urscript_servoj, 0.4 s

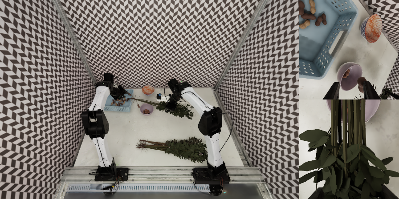R joints 25 126 122 -73 -17 -52, 412 -58 143, 6 35 -94, 98 -20 -2, 72. L joints 3 117 112 -57 28 -39, 498 253 188, 41 -45 -79, 43 -66 61, 34. Camera -115 55 888, 63 2 -78, 0 -100 -2
servoj([0.4368, 2.2077, 2.1339, -1.2747, -0.2971, -0.8996]) # right
rq_move(62) # right
servoj([0.0480, 2.0475, 1.9469, -0.9914, 0.4951, -0.6823]) # left
rq_move(165) # left

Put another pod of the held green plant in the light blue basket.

rq_move(73) # right
servoj([0.0414, 2.0122, 1.9508, -1.0187, 0.5053, -0.6769]) # left
rq_move(162) # left
